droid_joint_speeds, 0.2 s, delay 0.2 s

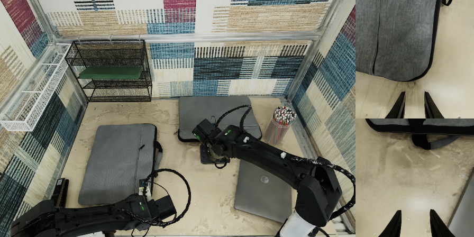R joints 44 96 80 -57 12 41, 292 -76 134, 33 4 -94, 2 -100 -3, 38. L joints -67 67 30 -47 -25 -73, 133 173 33, 41 9 -91, 14 -99 -4, 27. Camera -124 40 876, 64 1 -77, -1 -100 -3

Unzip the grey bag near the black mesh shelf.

[0.77, 0.03, -0.34, 0.53, 0.37, 0.36, 0.60, 1.16, -0.10, 0.22, 0.04, 0.54, 1.42, 0.54]
